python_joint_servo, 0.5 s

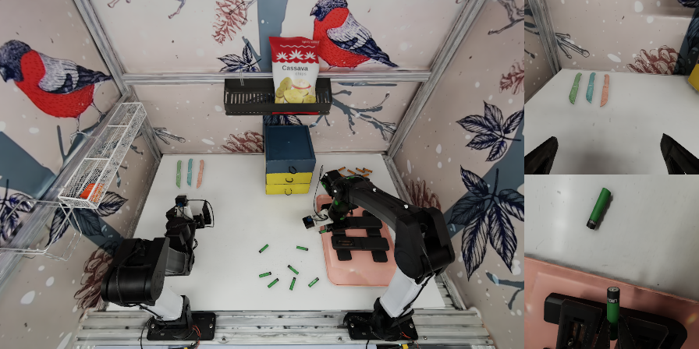R joints 20 102 75 -63 -5 -84, 293 -183 77, -6 9 -99, 97 23 -4, 9. L joints 2 89 13 67 -2 -2, 371 318 120, 98 6 -18, 7 -100 2, 95. Camera -116 53 880, 64 1 -77, 0 -100 -1
right.servo_j([0.353, 1.780, 1.305, -1.108, -0.089, -1.472])
right.gripper.move(0.009)
left.servo_j([0.031, 1.554, 0.222, 1.168, -0.030, -0.037])
left.gripper.move(0.095)

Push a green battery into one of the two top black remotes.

right.servo_j([0.204, 1.756, 1.321, -1.100, -0.032, -1.479])
right.gripper.move(0.000)
